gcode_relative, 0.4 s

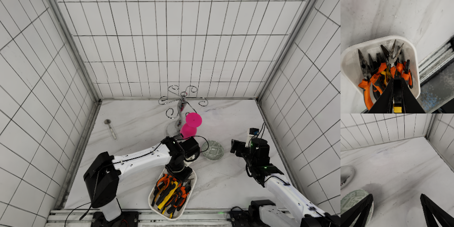R 316 -302 122, 86 -4 -51, -13 -98 -13, 90. L 147 11 109, -10 -19 -98, -67 -71 21, 13. Camera -132 57 884, 65 0 -76, -1 -100 -1

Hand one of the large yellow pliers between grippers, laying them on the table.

T1 G91 G1 X-23.5 Y29.4 Z11.5 A2.6 B2.7 C2.2 S88.8
T2 G91 G1 X9.2 Y2.5 Z4.5 A-4.7 B2.0 C7.6 S0.0
